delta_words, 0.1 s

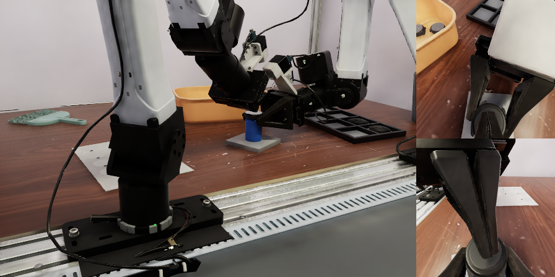R 97 210 765, -86 16 -49, -50 1 87, 39. L 92 183 760, 46 63 62, 81 0 -59, 0. Camera 266, 0 32 95, 100 0 0

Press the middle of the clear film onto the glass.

R down 1 away 1 tipaway 0 open 27 L right 6 up 19 away 14 tipaway 5 tipright 2
